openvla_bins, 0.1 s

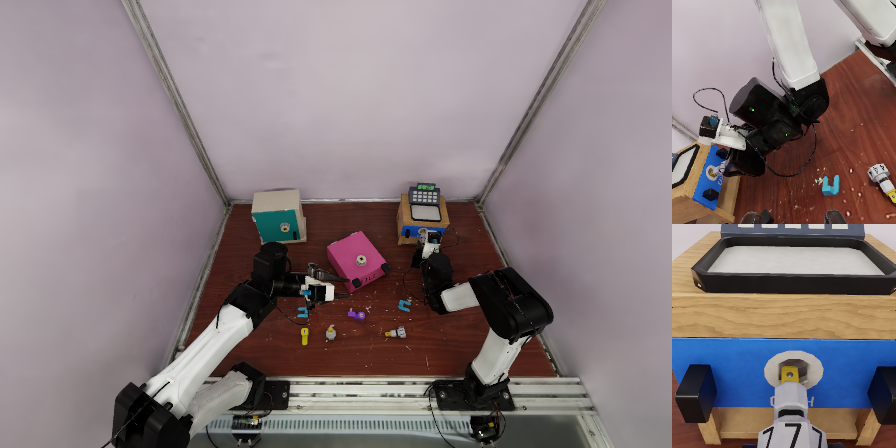R 311 70 939, 10 -64 76, 99 6 -8, 29. L 19 153 648, 98 8 15, -7 99 -9, 30. Camera 873, -2 -64 -77

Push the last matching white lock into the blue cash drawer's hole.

128 128 129 128 128 128 0 128 128 128 128 128 128 83
